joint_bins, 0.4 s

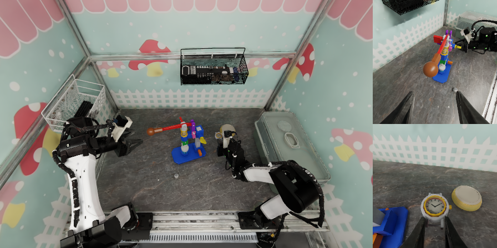R joints 27 90 27 43 14 7, 383 -155 116, 93 20 -32, 21 -98 -1, 25. L joints 20 66 82 -76 58 56, 253 251 343, 56 -69 -45, -78 -63 -1, 58. Camera -115 47 883, 63 -1 -78, -1 -100 0

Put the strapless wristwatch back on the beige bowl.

96 152 153 127 107 120 37 128 129 130 124 129 130 158
